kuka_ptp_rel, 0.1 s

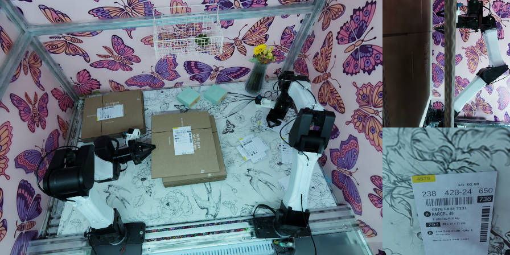R joints -10 138 122 -74 0 -65, 461 -384 55, 0 1 -100, 82 -57 0, 94. L joints 7 105 25 61 83 -73, 299 172 124, 25 -97 -4, 4 -3 100, 6. Camera -82 12 876, 53 0 -85, -4 -100 -3

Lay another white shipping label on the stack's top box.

R: PTP_REL {A1 -0.20, A2 0.29, A3 0.07, A4 0.25, A5 0.02, A6 -0.56}
R: GRIP(94.8)
L: PTP_REL {A1 0.08, A2 -0.38, A3 -0.01, A4 -0.60, A5 0.06, A6 0.17}
L: GRIP(0.0)
